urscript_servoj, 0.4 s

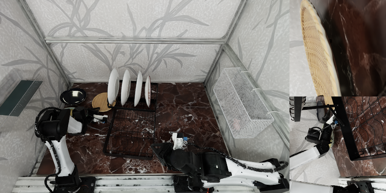R joints 84 34 43 -43 29 108, 104 -95 254, 56 67 -49, -32 -37 -87, 28. L joints 4 119 40 50 22 102, 457 273 23, 84 -31 -45, -42 17 -89, 26. Camera -114 -41 887, 63 -2 -78, -1 -100 1
servoj([1.4690, 0.5991, 0.7514, -0.7425, 0.5113, 1.8921]) # right
rq_move(180) # right
servoj([0.0762, 2.0771, 0.6941, 0.8754, 0.3775, 1.7808]) # left
rq_move(185) # left

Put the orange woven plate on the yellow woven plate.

rq_move(178) # right
servoj([0.0732, 2.1074, 0.7053, 0.8888, 0.3728, 1.7798]) # left
rq_move(246) # left
